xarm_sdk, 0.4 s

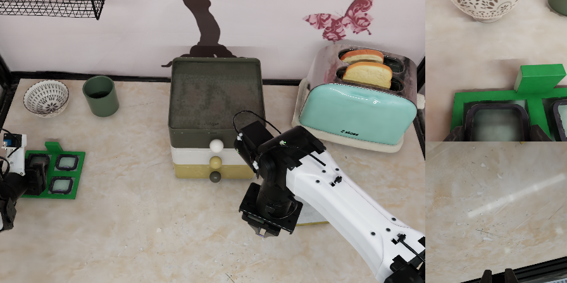R 267 -108 138, -16 7 -99, -42 -91 0, 13. L 470 423 21, 84 -6 -55, -7 -100 1, 50. Camera 5 0 867, 54 -1 -84, 1 -100 2
right.set_servo_cartesian([266.9, -107.8, 137.7, 179.9, 9.8, -24.9])
right.set_gripper_position(116)
left.set_servo_cartesian([469.8, 423.0, 21.0, 179.5, -56.8, -3.4])
left.set_gripper_position(446)

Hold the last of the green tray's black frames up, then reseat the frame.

right.set_servo_cartesian([266.8, -107.8, 137.6, 179.8, 9.9, -24.9])
right.set_gripper_position(0)
left.set_servo_cartesian([469.2, 423.1, 29.9, 179.5, -56.8, -3.4])
left.set_gripper_position(307)
